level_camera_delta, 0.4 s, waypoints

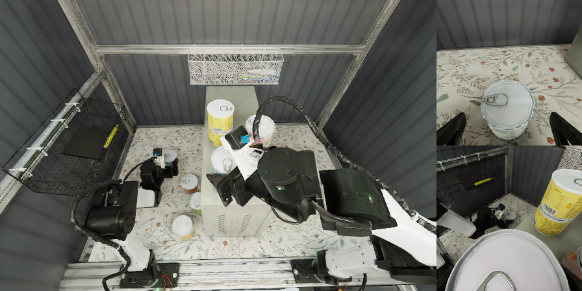R 15 352 229, -63 41 66, 71 -2 70, 90. L -253 714 494, 7 31 95, 100 0 -7, 91. Camera 794, 0 77 63, 100 1 0

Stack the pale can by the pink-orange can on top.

R527494472500500500501 L498536506502500500501
